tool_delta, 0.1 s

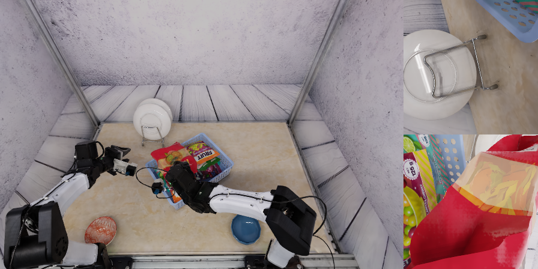R -95 704 441, -31 46 83, -18 -89 43, 52. L -329 724 526, 43 52 74, -25 85 -46, 46. Camera 893, -1 75 66, 100 1 0

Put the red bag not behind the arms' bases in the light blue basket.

R500467514502500499462 L500500500500500500501
